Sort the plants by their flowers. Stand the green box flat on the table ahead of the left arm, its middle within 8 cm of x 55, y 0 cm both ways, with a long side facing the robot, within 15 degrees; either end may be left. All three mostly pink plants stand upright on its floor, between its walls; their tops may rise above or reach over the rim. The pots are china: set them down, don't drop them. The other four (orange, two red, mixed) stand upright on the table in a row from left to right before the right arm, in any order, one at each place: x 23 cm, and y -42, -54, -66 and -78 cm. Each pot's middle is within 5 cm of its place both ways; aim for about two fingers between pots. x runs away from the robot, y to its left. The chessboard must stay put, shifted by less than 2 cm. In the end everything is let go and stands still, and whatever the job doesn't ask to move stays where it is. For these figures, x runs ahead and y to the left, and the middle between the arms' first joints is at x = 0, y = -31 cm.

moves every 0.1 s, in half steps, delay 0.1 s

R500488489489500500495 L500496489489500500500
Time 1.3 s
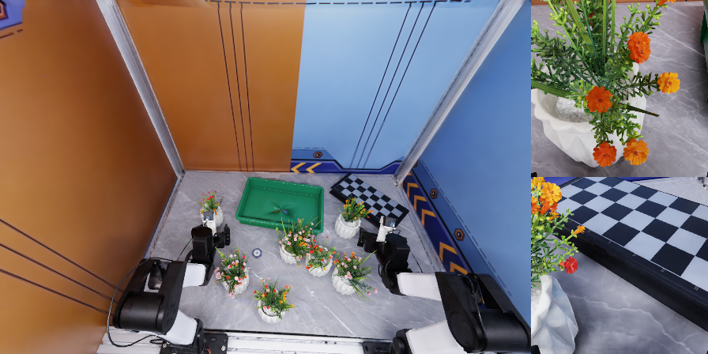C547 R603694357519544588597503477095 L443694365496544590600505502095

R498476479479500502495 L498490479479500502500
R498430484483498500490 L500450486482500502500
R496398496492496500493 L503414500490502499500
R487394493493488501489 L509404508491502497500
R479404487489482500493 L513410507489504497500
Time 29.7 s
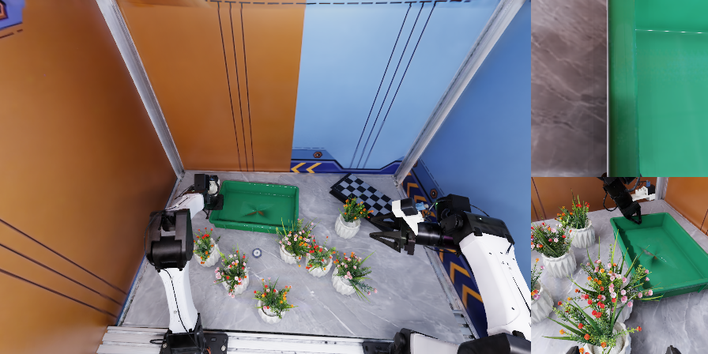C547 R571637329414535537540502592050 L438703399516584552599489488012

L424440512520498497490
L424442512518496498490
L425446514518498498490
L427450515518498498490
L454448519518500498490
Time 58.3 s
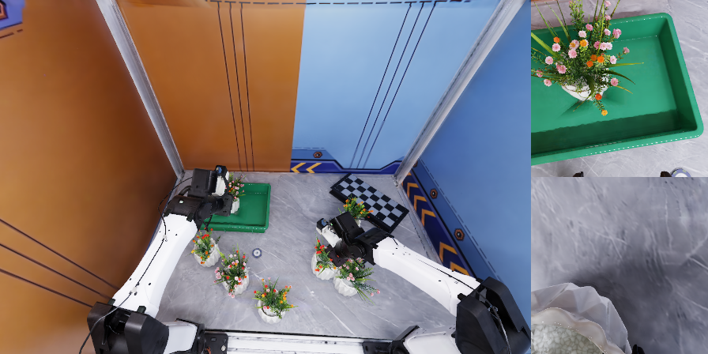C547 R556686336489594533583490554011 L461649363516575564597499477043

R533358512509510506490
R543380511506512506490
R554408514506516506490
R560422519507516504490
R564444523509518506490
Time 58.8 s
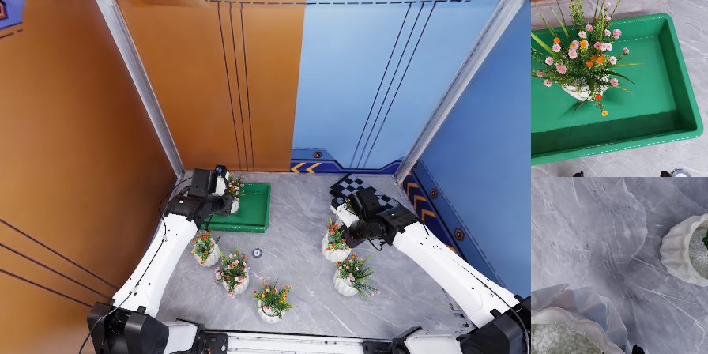C547 R567667342493593537589489543011 L461649363516575564597499477043

R564456526511518506490
R565470528513520507490
R564478526513520507490
R565486525513520507490
R564494523513520507490
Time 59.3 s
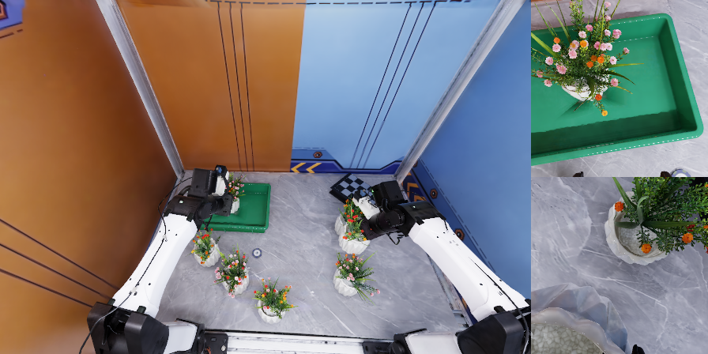C547 R584667345500593537596489527011 L461649363516575564597499477043

R565496519514520506490
R565494519516520504490
R567494515516520504490
R568492513517522503490
R567492506517522503490
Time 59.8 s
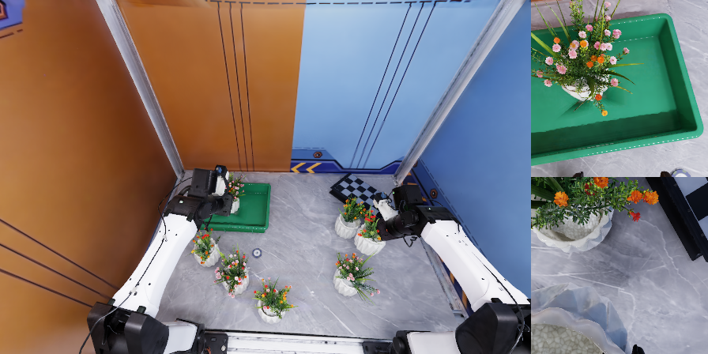C547 R601673344507593535599489509011 L461649363516575564597499477043

R565490502517522503490
R565488496518522501490
R566488492518522501490
R564490487517520500490
R562490482517520500490
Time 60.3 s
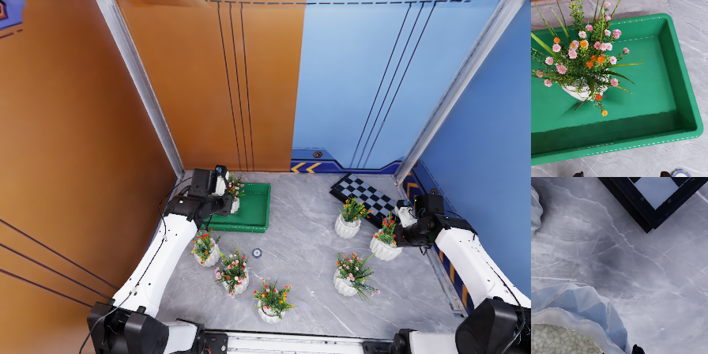C547 R617679338514593533599489490011 L461649363516575564597499477043

R559490480518520498490
R558492475518520498490
R558490473517518497490
R558490473517518497490
R556490471517518497490
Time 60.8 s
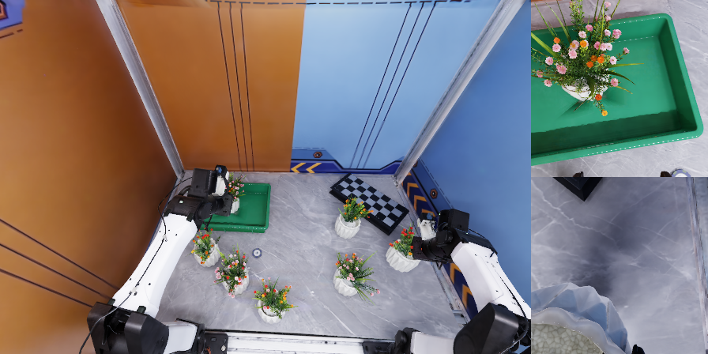C547 R632684326520593530595489471011 L461649363516575564597499477043

R556492471517516494490
R558496473517516494490
R559498474518516493490
R555502481518514493490
R548500488517512491490
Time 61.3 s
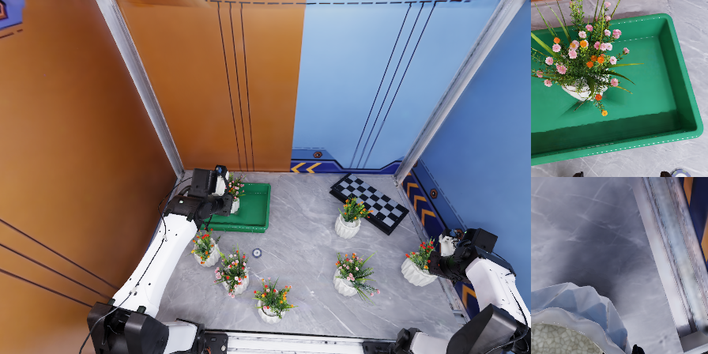C547 R643691314525593527589489455011 L461649363516575564597499477043

R540496500517508491490
R530496510517504491490
R521498515515500493490
R516500518514498494490
R513496521513498496490
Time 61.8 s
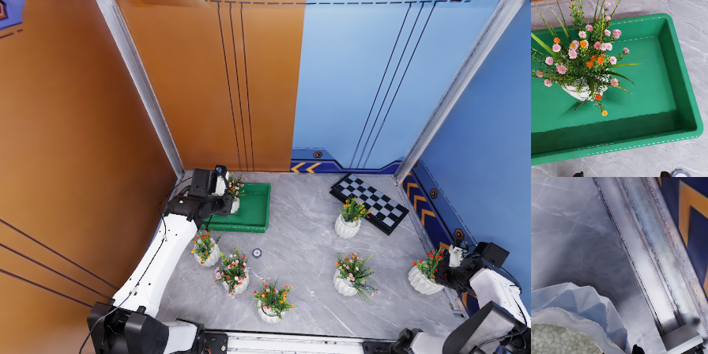C547 R646694311527592527587489451011 L461649363516575564597499477043

R512496523513498496490
R507498524511498497490
R506500523508498497490
R506496523508498497490
R504494521508498497490
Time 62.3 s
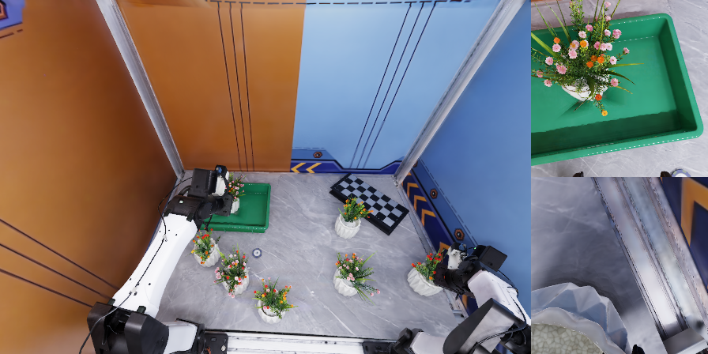C547 R647697311527592527586489451011 L461649363516575564597499477043

R504496518508498497490
R503496517507498499490
R502496516507498499490
R500496514506498500490
R500496514506498500490
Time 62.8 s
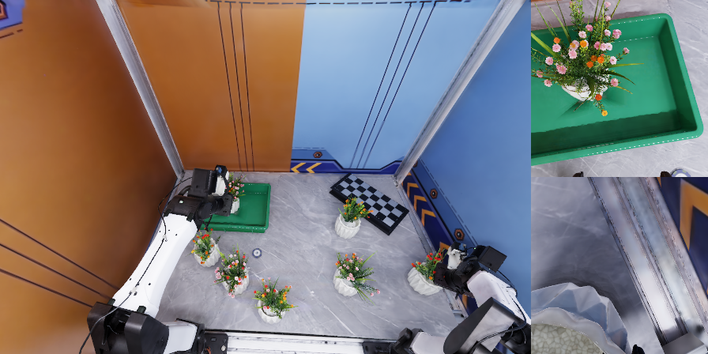C547 R647697312528591529586489451011 L461649363516575564597499477043

R500496514506498500490
R500496514506498500490
R502496513506498500490
R500496511506498500490
R500496511
R500496508
R500496506
R500496503
hold
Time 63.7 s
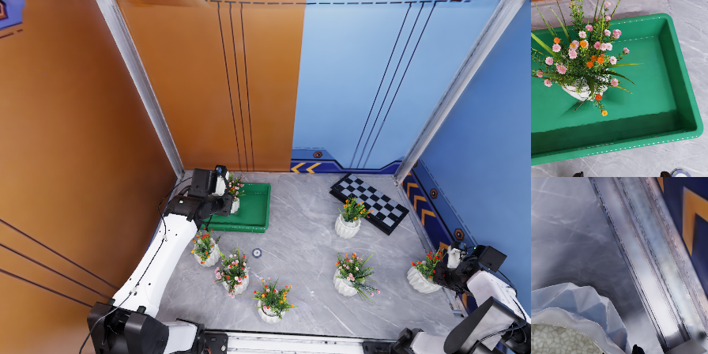C547 R647697313528591531587490451011 L461649363516575564597499477043

R500496503500500500521
R499498501500500500521
R500498500500500500517
R500500494
R500500494
R500500494
R491486486494502506500
R481472476490502510500
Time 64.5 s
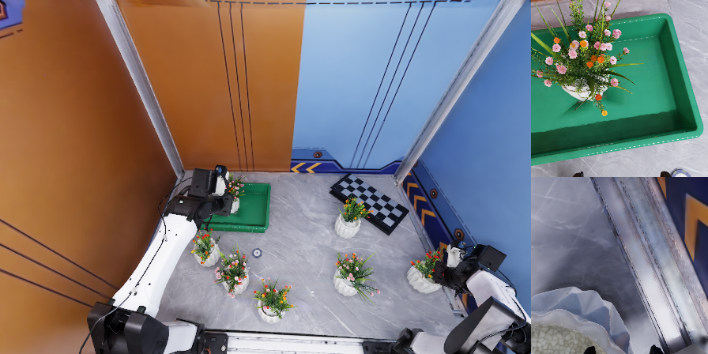C547 R647697314527591532587491452031 L461649363516575564597499477043

R483434478490502510500
R486402483493502507500
R487382487496502504500
R481382487496502504500
R470396496497500506500
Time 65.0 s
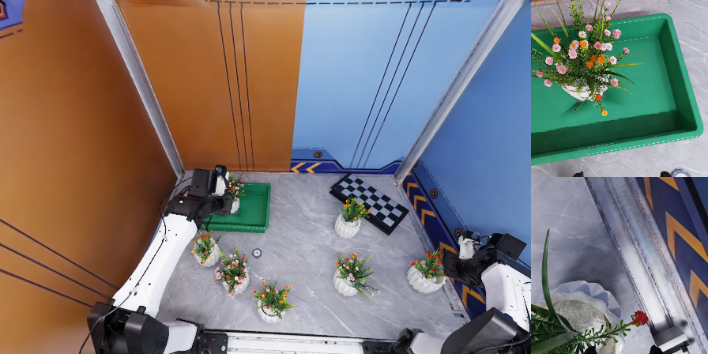C547 R648677314528591532587491451031 L461649363516575564597499477043

R463404506499500504500
R454430522503498503500
R448450530504496501500
R440484533504494501500
R438500535504494501500
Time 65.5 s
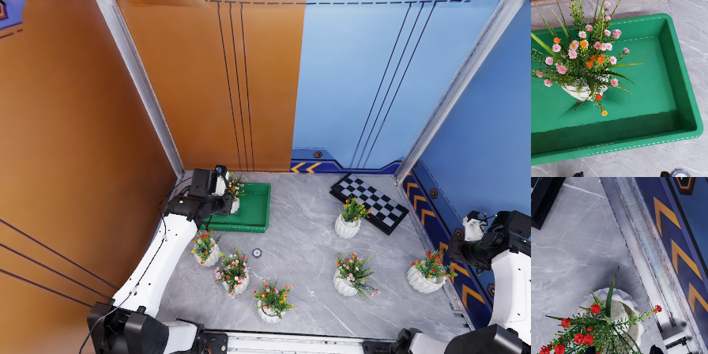C547 R639663322525589538590494456031 L461649363516575564597499477043

R437508536507496501500
R438516537507496501500
R441518540507496501505
R445516544508496500505
R447516546510496498500
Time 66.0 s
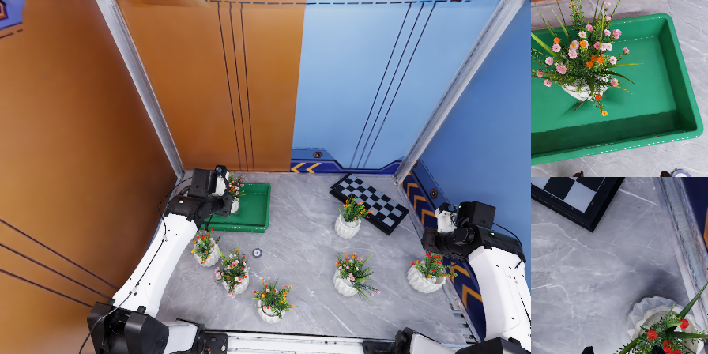C547 R624665331518588543594498465036 L461649363516575564597499477043

R447518549510496498500
R447518549510496498500
R448520550510496501500
R447524551508496500500
R447526551507496501500
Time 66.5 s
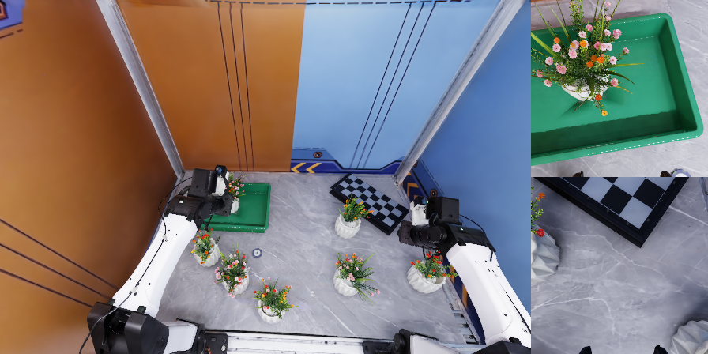C547 R610668340513586549596501473036 L461649363516575564597499477043

R445524553508496500505
R448522553510496501505
R447522554510496501500
R447522554510496501500
R444522554508494500500
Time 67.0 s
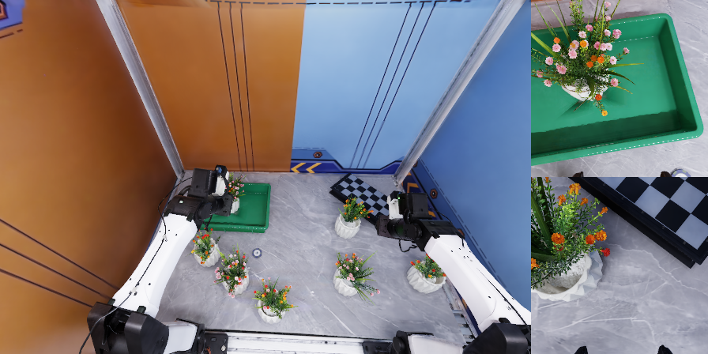C547 R597672350506584553598505481041 L461649363516575564597499477043

R444520554510494501500
R444518557510494501500
R447512557513494501500
R465502547511498500500
R469494546514498500505
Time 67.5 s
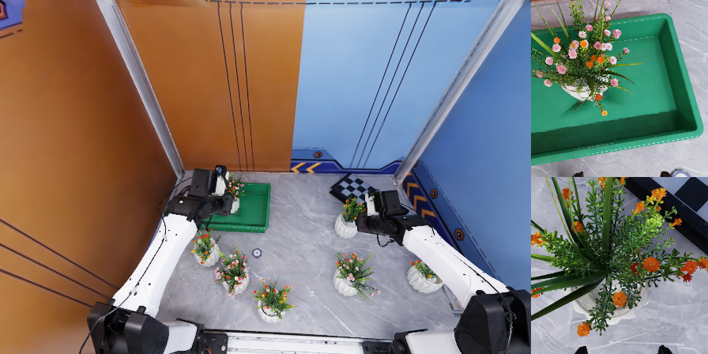C547 R584678358500584554599508488041 L461649363516575564597499477043

R474490544513500498505
R472494543511498500500
R476498536508498500500
R488496527507500499500
R489494526507500499500
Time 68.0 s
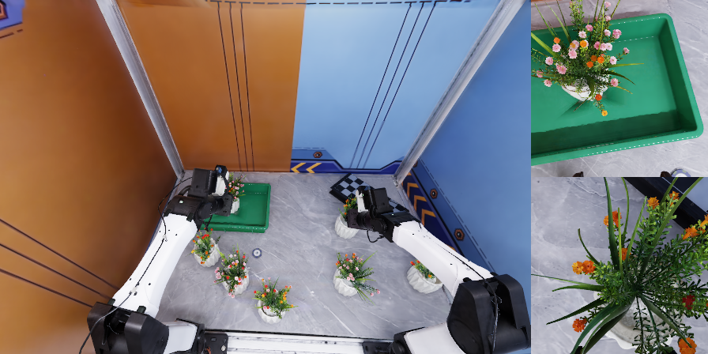C547 R579679362497582557599509491045 L461649363516575564597499477043

R488494524507500499500
R488498524506500497500
R487500521
R487500521506500497500
R490498521
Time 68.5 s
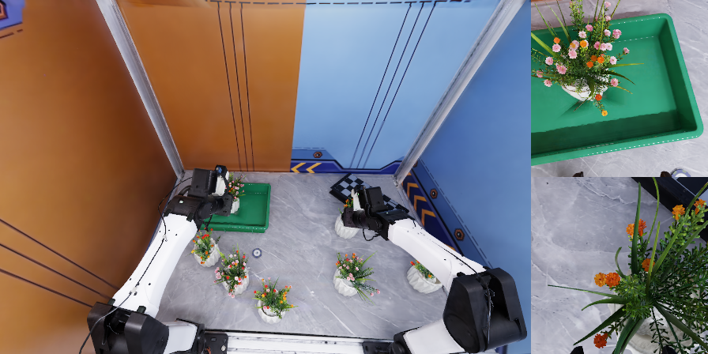C547 R575680364496582557599510493045 L461649363516575564597499477043

R495496520506500497500
R500494517506502497500
R502492516506502497500
R503492514
R503494514
R503494514
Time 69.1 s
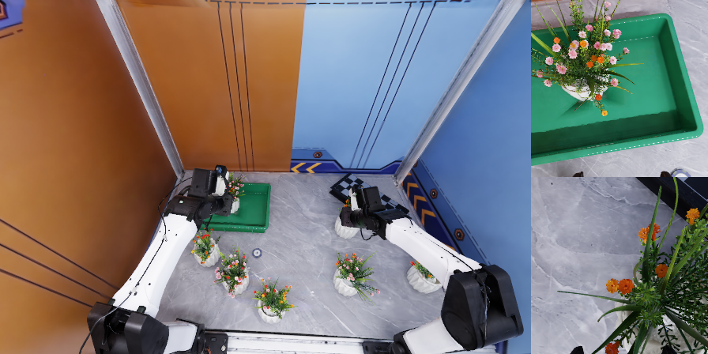C547 R574680365496582558599510493045 L461649363516575564597499477043

R503494511
R501496507
hold
hold
hold
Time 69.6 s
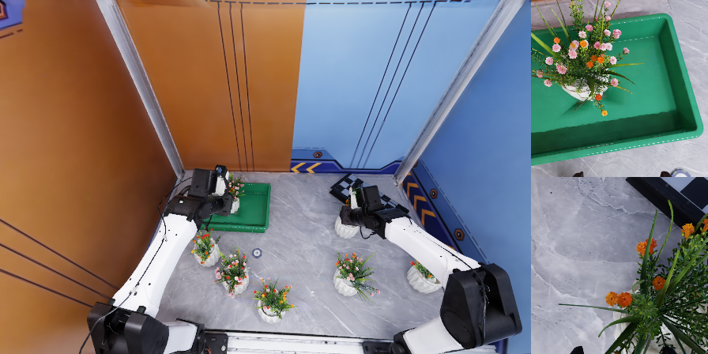C547 R575679367497581559599509493045 L461649363516575564597499477043

hold
R494524497484498502500
R487546496472496503500
R483562506466496503500
R482568504466496503500
R484558502473496505500
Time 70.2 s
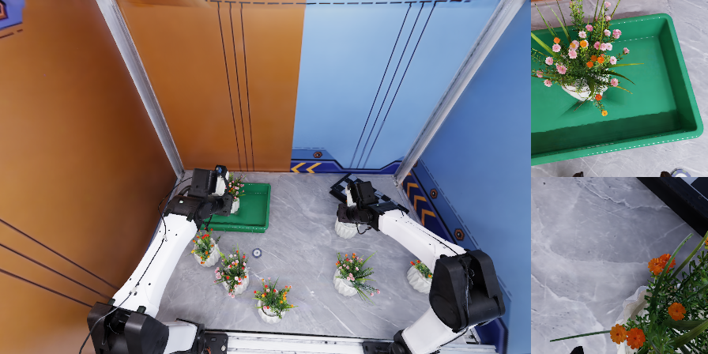C547 R573686371497586550599508493045 L461649363516575564597499477043

R489546497482498504500
R493536496487498504500
R494532497490498504500
R494528500492498503500
R494520500494498503500
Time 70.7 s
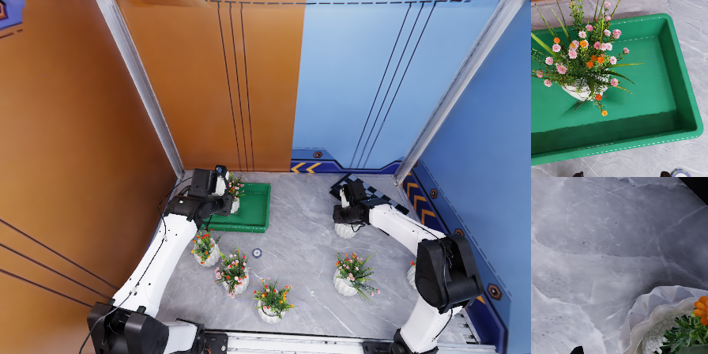C547 R572693372496590544599507493045 L461649363516575564597499477043

R497518497
R499518496496500504500
R499522493494500503500
R498528490492500503500
R500524489492500503500
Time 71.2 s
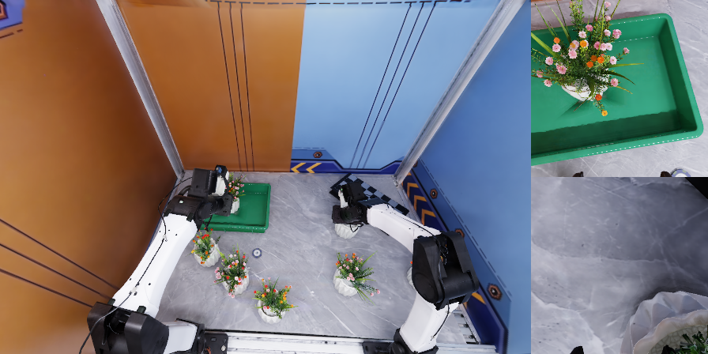C547 R572695373496590544599507493045 L461649363516575564597499477043

R500518489494500503500
R500512489494500503500
R500510489
R500512486494500503487
R500512486494500503487
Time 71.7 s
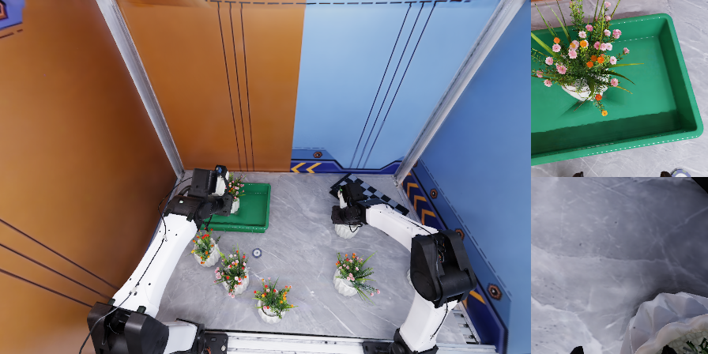C547 R572696373496590543599508493040 L461649363516575564597499477043

R501512487494500503493
R501512487
R503510489
R503506491
R503504494497500500468
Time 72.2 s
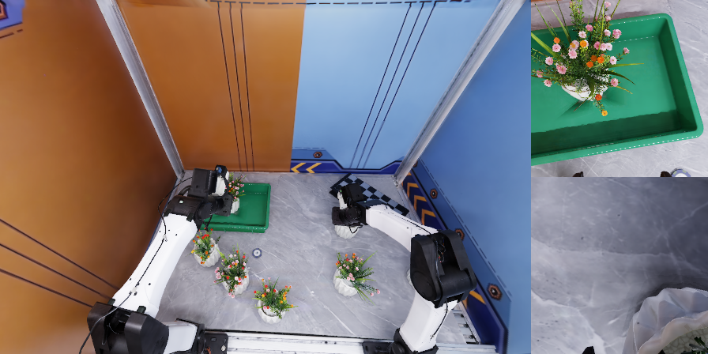C547 R571697372495591542599509493033 L461649363516575564597499477043

R503502497499500499468
R500500497499500499488
R501500499499500499490
R504500499499500499490
R504500499499500499489
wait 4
R503480491496498499490
R503460483491498497490
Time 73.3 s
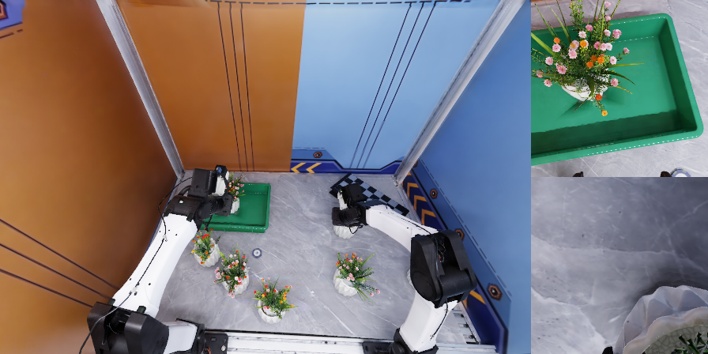C547 R571697372494591541599509493012 L461649363516575564597499477043

R511440472499494499490
R517420469507492501490
R526418456514490503490
R535424447520490503490
R538444439517488503490
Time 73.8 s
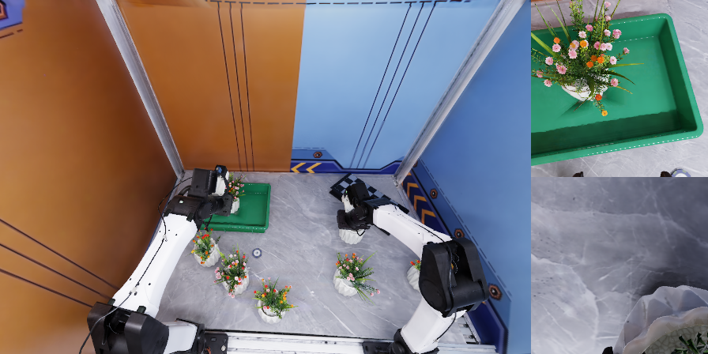C547 R575691361494593535600508495012 L461649363516575564597499477043

R536462437514488503490
R532468442514486503490
R531470443516486501490
R531470443516486501490
R531472443516484501490
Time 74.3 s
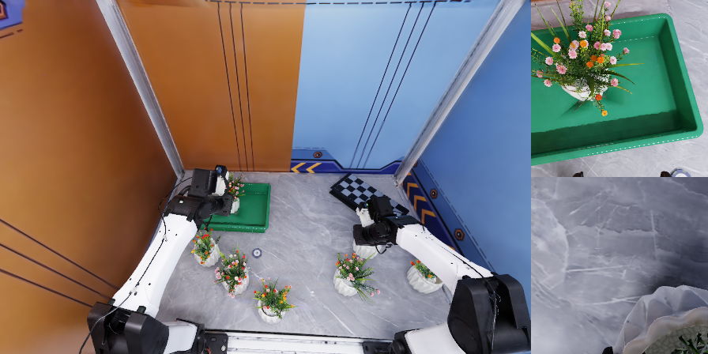C547 R584690344493594534600508499012 L461649363516575564597499477043

R531476443516484501490
R530480440516484501490
R529484439516484501490
R529488439516482501490
R528494449516484501490
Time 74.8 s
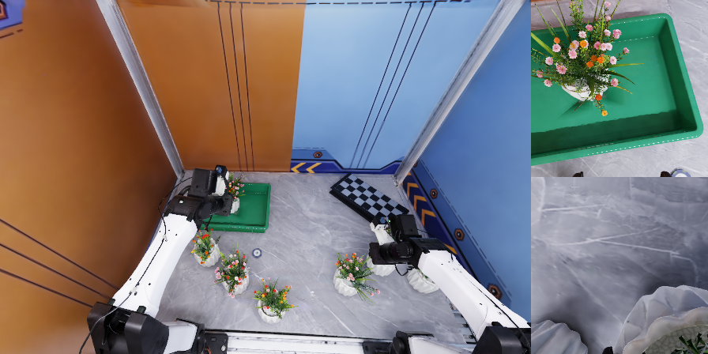C547 R593690326490593535600509503012 L461649363516575564597499477043

R524496459516484501490
R518498473517486500490
R513502487517488500490
R508504500517490500490
R507504510517494500490
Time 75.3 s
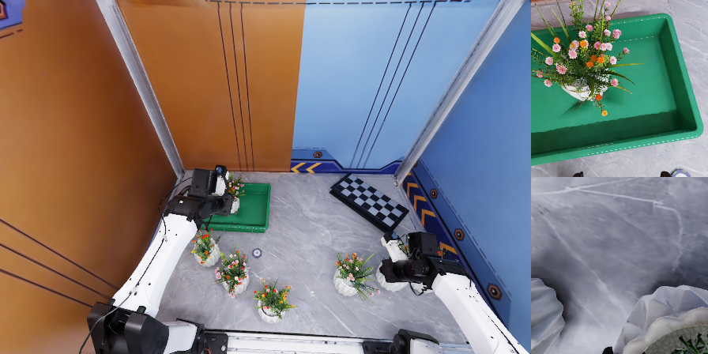C547 R597694318489593534599510506012 L461649363516575564597499477043

R504496518518494498490
R503492525521496498490
R503490528521496498490
R503494528521496498490
R503490528520496500490
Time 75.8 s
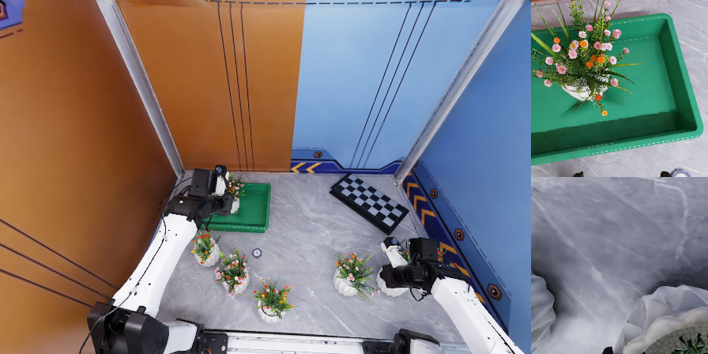C547 R598697316489593534599510506012 L461649363516575564597499477043

R502494524517496500490
R499498518514496500490
R497498517513496498490
R499498516511496500490
R499498513508496500490
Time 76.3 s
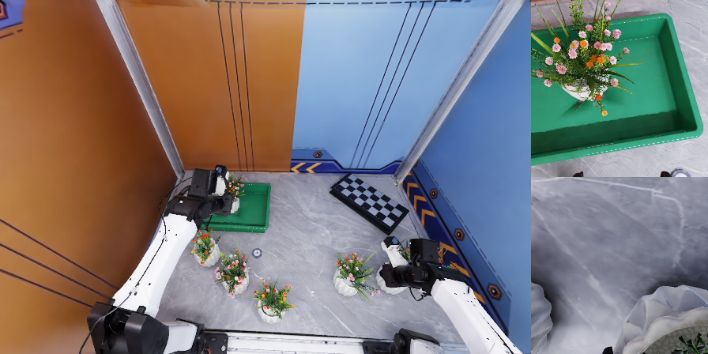C547 R598697318489592537599510507012 L461649363516575564597499477043

R499498513508498500490
R499498513508496500490
R499498513508496500490
R499498510508498500490
R497496509506498500490
